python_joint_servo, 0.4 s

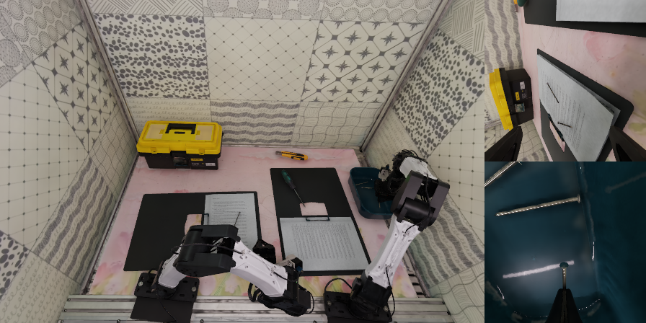R joints -24 131 106 -62 1 -15, 411 -493 39, 3 -3 -100, -17 -99 3, 2. L joints -95 116 72 -70 -55 -31, 111 8 84, 82 15 -55, -53 -14 -84, 89. Camera -208 67 902, 66 4 -75, 8 -100 3
right.servo_j([-0.426, 2.292, 1.854, -1.088, 0.014, -0.267])
right.gripper.move(0.002)
left.servo_j([-1.664, 2.022, 1.263, -1.223, -0.965, -0.542])
left.gripper.move(0.089)

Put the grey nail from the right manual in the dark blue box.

right.servo_j([-0.434, 2.295, 1.848, -1.081, -0.010, -0.271])
right.gripper.move(0.000)
left.gripper.move(0.088)
